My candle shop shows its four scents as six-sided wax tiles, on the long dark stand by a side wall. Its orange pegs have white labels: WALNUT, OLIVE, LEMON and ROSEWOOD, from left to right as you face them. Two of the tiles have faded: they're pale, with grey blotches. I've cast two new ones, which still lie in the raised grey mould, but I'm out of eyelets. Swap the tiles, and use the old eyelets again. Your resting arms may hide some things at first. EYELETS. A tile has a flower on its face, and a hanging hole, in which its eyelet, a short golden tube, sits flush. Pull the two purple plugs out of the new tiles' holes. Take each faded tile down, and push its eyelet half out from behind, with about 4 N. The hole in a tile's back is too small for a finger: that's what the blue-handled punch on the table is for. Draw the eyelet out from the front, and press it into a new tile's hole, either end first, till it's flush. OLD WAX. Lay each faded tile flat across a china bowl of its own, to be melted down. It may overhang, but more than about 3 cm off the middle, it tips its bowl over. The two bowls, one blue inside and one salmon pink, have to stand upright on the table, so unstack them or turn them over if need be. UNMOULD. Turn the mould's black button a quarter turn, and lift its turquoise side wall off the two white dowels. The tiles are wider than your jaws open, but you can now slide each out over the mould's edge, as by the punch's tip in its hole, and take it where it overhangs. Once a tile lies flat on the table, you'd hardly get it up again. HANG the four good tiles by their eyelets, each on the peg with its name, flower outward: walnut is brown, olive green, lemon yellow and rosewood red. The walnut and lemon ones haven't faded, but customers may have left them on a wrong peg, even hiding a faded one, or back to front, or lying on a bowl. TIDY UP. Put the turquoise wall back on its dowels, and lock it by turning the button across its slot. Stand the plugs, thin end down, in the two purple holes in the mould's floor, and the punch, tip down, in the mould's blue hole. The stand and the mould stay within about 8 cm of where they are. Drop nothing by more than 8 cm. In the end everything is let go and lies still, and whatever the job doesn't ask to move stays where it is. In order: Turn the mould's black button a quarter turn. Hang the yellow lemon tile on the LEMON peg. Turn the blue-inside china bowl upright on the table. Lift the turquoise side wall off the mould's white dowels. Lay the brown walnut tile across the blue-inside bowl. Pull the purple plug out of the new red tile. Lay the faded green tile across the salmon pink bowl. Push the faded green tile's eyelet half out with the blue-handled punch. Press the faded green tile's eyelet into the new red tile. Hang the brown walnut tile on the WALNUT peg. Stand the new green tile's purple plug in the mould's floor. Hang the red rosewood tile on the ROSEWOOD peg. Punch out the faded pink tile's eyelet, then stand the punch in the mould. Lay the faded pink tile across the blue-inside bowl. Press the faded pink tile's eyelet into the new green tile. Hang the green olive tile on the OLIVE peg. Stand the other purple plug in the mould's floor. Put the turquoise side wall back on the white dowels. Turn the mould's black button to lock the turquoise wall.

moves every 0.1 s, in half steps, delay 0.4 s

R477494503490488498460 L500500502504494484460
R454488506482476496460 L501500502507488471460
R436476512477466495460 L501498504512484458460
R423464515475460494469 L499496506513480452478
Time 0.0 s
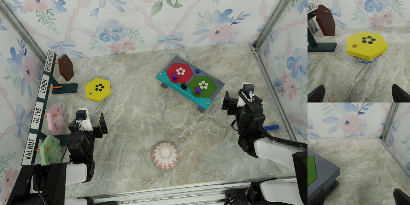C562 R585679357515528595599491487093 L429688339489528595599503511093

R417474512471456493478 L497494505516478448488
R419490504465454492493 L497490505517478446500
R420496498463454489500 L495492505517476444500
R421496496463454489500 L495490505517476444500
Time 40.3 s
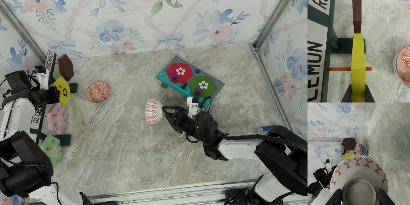C562 R506678337425522563522597492049 L392681362503578563599491507015

L500510492
L500512492
L499494477
L498476465
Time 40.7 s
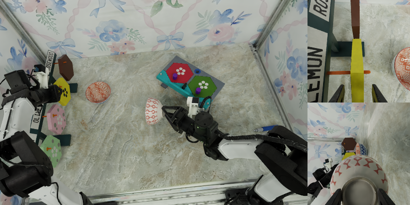C562 R506678337425522563522597492049 L392680363504576565599491505038

L499456452
L500436449
L510424447502502499500
L520428447501502494500
L552450453499504479500
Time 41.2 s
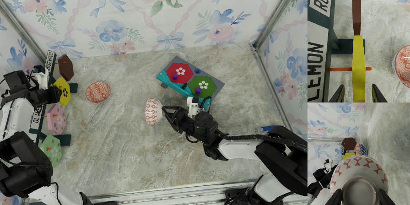C562 R506678337425522563522597492049 L391680361504578563599490506038

L579470459498504465500
L573486470498504467500
L585498468495502460500
L596504467492502453500
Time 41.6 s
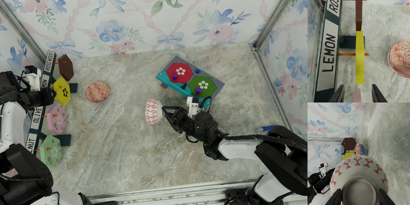C562 R506678337425522563522597492049 L391671354504577564599489507038

L585504470493502459500
L593498470496502456500
L597494469497502452500
L584496472497502460500
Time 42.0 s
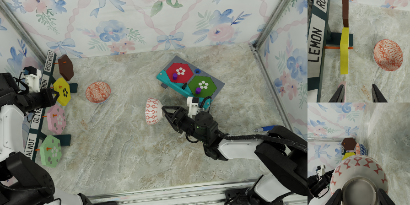C562 R506678337425522563522597492049 L398667351515576564597476506038

L590490474497502458500
L595492473496502454500
L582494476497502460500
L585490477498502456500
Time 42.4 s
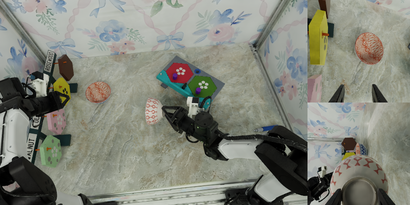C562 R506678337425522563522597492049 L410668347529573562590458507038

L592488476498502454500
L579490477499502461500
L585488477499504459500
L587484477500502455500
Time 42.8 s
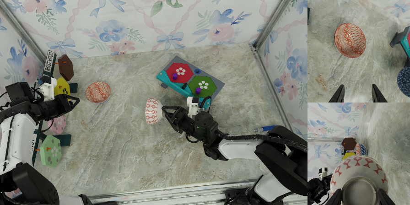C562 R506678337425522563522597492049 L420668344542567561581442507038

L575488478499502461500
L582486476499504459500
L585482479500502455500
L572488480498502463500
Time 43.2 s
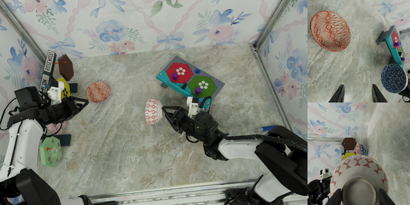C562 R506678337425522563522597492049 L431668341554559560570429508038

L579484477499504459500
L580480482500502455500
L568484481501502461500
L576480481499504459500
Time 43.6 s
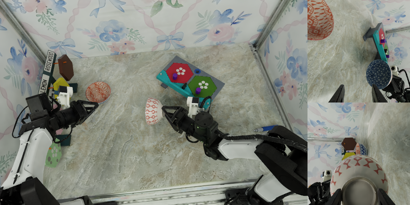C562 R506678337425522563522597492049 L442669337564549559555417509038

L578474483502502455500
L564478482502502464500
L572476480503502460500
L572466484506500458500
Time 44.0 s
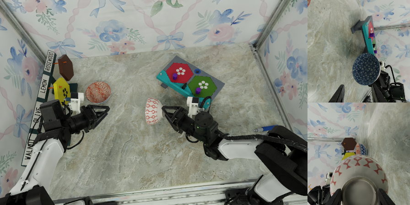C562 R506678337425522563522597492049 L453669334572538558539409510038

L561472485504500464500
L558472497503498468500
L549474511506494475500
L546488513503494478500
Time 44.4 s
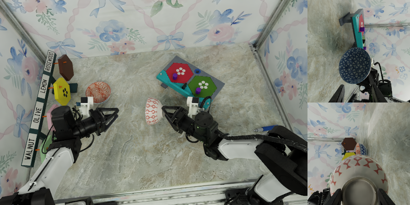C562 R506678337425522563522597492049 L464669331579525557522403512038

L537492507500494482500
L526492510501494488500
L520492513502492492500
L520498511501494496500
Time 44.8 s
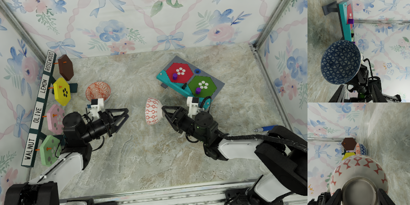C562 R506678337425522563522597492049 L474667330583513555508401511038

L520500513
L517498514
L517496516
L517496516
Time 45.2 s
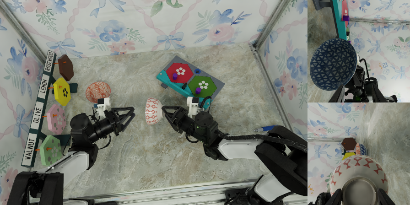C562 R506678337425522563522597492049 L478666332583508555503401510038

L513496513
L510496509
L505494505
L505494503
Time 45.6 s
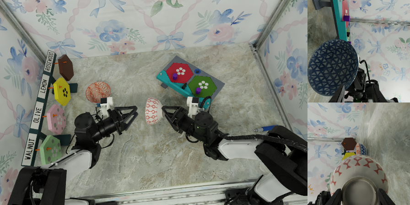C562 R506678337425522563522597492049 L481667333582508556503401511038

L505494503
L505494503
L503496503
L501498502
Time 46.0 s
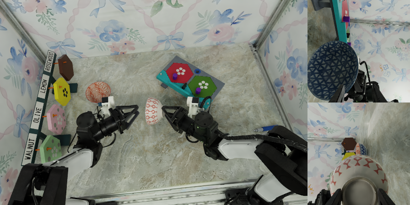C562 R506678337425522563522597492049 L482667334582508556503401511038

hold
hold
hold
hold
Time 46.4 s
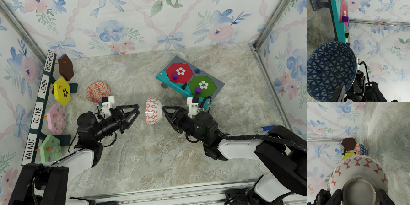C562 R506678337425522563522597492049 L482666334582508557502401510038

L516504510
L528508519
L528508519
L522506520
L516502518
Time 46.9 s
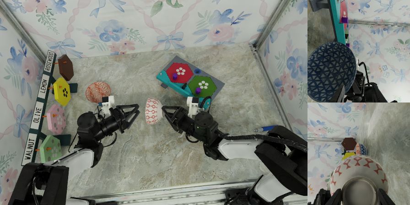C562 R506678337425522563522597492049 L482666335582507557502401510038

L516500518
L511500513
L510500511
L509500512
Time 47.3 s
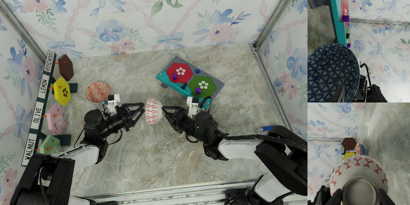C562 R506678337425522563522597492049 L487668337582508556502401511038

L511502513
L514502511
L510502509
L505500505
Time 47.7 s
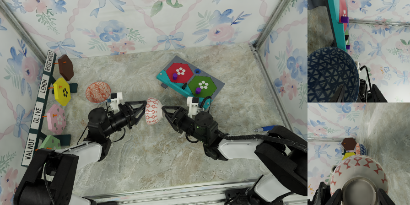C562 R506678337425522563522597492049 L490668339582508557502401510038

L501502504
hold
hold
hold
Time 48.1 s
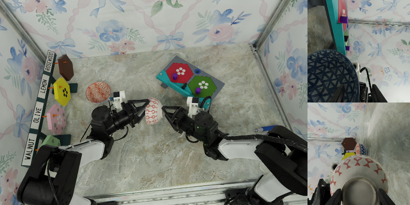C562 R506678337425522563522597492049 L492668341582508557502401510038

hold
hold
L500500500500502500462
L500500500500502500462
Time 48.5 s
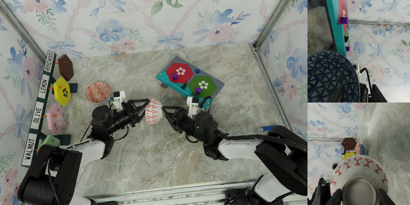C562 R506678337425522563522597492049 L492668341582508557502401510038

L500500500500502500484
R500506498503500495490 L499504498492500498500
R500506498503500495490 L499504498492500498500
R502506499503500495490 L499504498492500498500
R502506499503500495490 L499504498492500498496
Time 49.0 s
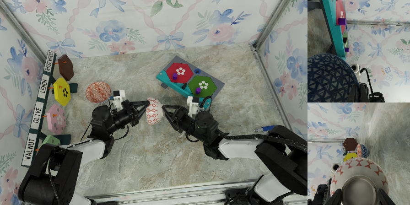C562 R506677338425521563519598490049 L492668342582507558503400507005

R500506498 L500504498492502498496
R500506498 L500504498494502499496
R500504498 L500504498494502499496
R500504498 L501504496494502499496
R500504498 L501504496495502497496
R500504498 L501504496
R500504498 L501504496
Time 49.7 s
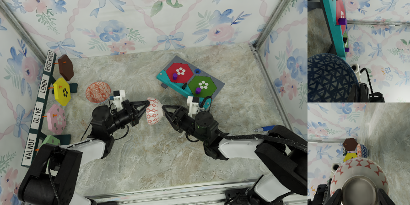C562 R506677338425521563520598490049 L492668342582507557503400507005

R500504498 L501504496
R500504498 L501504496
R500504498 L501502496
R500504498501498496527 L501502496
R500504498500498498527 L501502496
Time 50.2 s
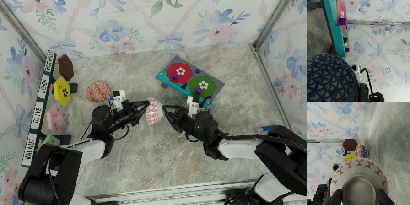C562 R506677338426521563520598491049 L492668342582507557503400508005

R500504498496500499523 L503502497
R502506499488502507500 L500488502517498506497
R502508499484502509500 L497484505523496507497
R502508499483502510500 L496482507525496508497
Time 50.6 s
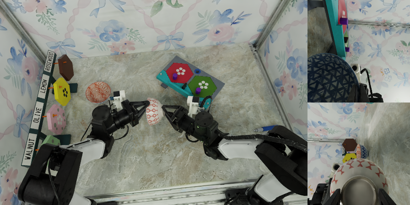C562 R506677338426521563523597495063 L492669341582509557501401514005

R515504487484502509500 L496482507523496507497
R531500474486502509500 L496484507521496507497
R543496465488502506500 L497488505515498506497
R548490460490502506500 L497492503509498504497
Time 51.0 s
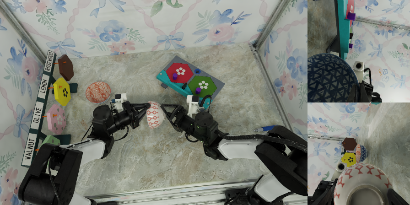C562 R506677338425521563525597499075 L493671340583510555499402520005

R545488463493502504500 L500496502
R543494467491502504500
R539502474491502502500
R532506477489500502500 L500496500
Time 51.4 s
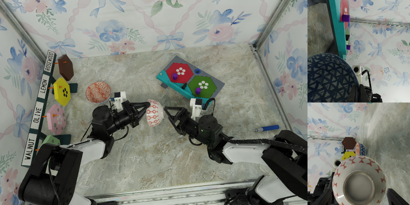C562 R510676334425521563524597496075 L492669341583508556501401512005

R527510482489500502500
R523510483489500502500
R522510485489500502500
R522508485489500502500
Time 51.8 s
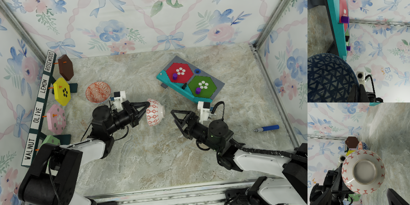C562 R516673329425519563522597496075 L492669341582508556502401511005

R522508485491502502500
R518508484491502502500
R513512489492502500500
R510512494492502500500
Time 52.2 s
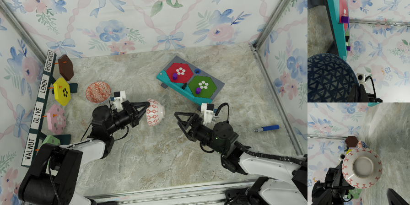C562 R518673327425520563522597496075 L492669341582508556502401511005

R509512496491502502500
R509512496491502502500
R507510496491500502500
R507510496491500502500
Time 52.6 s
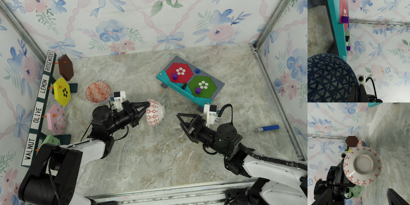C562 R520672325425520563522597496075 L492669341582508556502401511005

R505508497493502503500
R504506499
hold
hold
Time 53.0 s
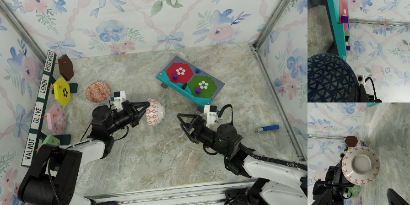C562 R520673325425521563522597495075 L492669341582508556502401511005

hold
hold
R504498511505492487460 L499504512505502515497
R508496520510482476460 L498510524507504530497
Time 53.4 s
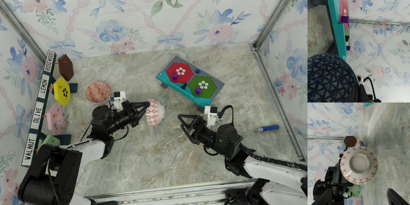C562 R521674324425522563521597492075 L492669341582508556502401511005

R508490528516474465468 L501516533510506543497
R498480528521466462489 L496524536513506552497
R493486521520462457494 L492538533509506558497
R496494516519460455500 L489550530507506559497
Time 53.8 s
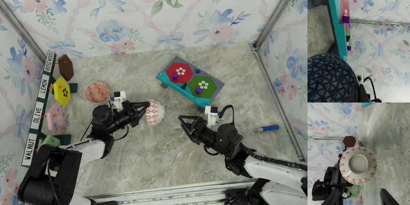C562 R522675325426524562524597491046 L492669342582510556505401511005

R498500516519460453500 L487552528504506561497
R500504516517460453500 L489554528506506561497
R502510517516460450500 L489558528504506563497
R502514517516460450500 L491564529504508563497
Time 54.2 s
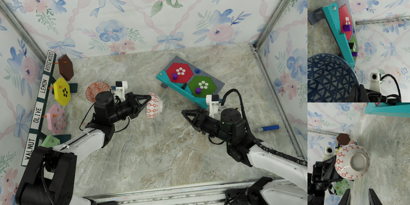C562 R525672332424532557540592502025 L493668348580523555526403503005

R505514515515462452500 L494572527500508564497
R507514516515462452500 L494576525500510564497
R509512516515462452500 L492574525500510564497
R510508519515462454500 L490570526502510564497
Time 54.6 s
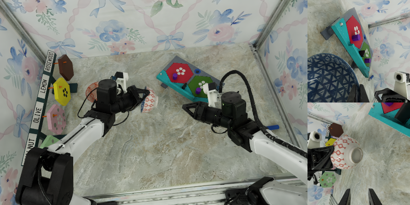C562 R526669337424543548556581517025 L491668354572539557550413497005

R512510519515462454500 L490566526502508564497
R512512519515462454500 L488564526502508564497
R513514522515462452500 L487564528502508564497
R515514524515464452500 L485564529502508564497
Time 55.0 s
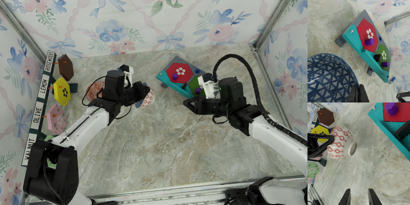C562 R527669341428556541569565533025 L491672360561555557571430492005

R518516527515466452500 L483564529501508566497
R520518527515466452500 L481564528503508566497
R522522528516468450500 L481562528503508566497
R522526530516468450500 L479560528503508568497
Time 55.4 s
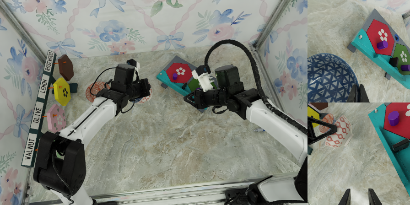C562 R528668346434566534573547549025 L491676365547567558586451487005

R521530532516468450500 L479558530501508568497
R519532535516466450500 L476558531501508568497
R510546535512472458500 L474562531501506568497
R498556534510476465500 L473568529502506570497
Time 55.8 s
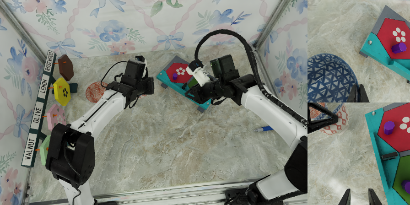C562 R530669352444576532572527564025 L491679371530574560595475483005

R494546519505482477500 L473580518499504559497
R491528510503488486500 L475586511497504549497
R492506508504492493500 L476580505496502536497
R492498508503494497500 L478572505498502526497
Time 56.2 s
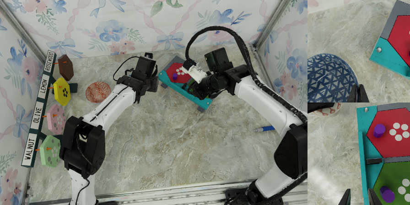C562 R533673358456584532567507574025 L491682377512576563598501479005

R490498508503494497500 L483566502497500520497
R490498508503496497500 L486568497496500518497
R491502504 L485572494494500517497
R496508499 L485570492492502517497
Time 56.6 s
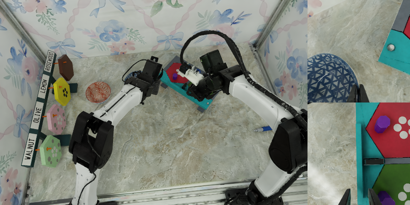C562 R533678359461587530564502577025 L490689379501577564596518477005

R500508498 L486570491492502517497
R502504499 L486570491492500517497
L486572491492500517497
L486570491490500516497
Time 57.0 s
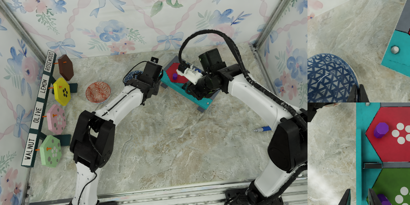C562 R532677360461586532563500578025 L489691380500575566596519478005

L486564489490500516497
L486558489490500516497
L486554489492500515497
L486554489492500515497
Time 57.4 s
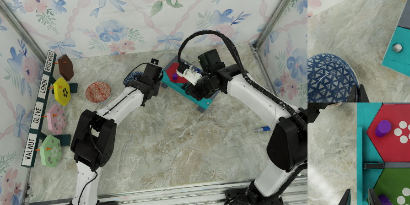C562 R532678360462587531563500578025 L489693381500575566596520478005

L486554489492500517497
L486550489491502514497
L490534489493502511497
L492518492495500505497
